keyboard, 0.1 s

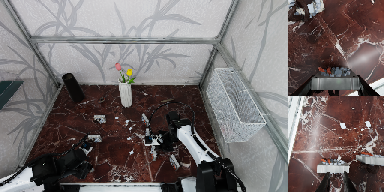R 67 764 294, -53 85 -5, -15 -4 99, 24. L -294 805 218, 19 91 36, 90 -1 -44, 67. Camera 867, 1 76 64, 100 -1 0

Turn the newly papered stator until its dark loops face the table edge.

L> r1 w1 q5 x41
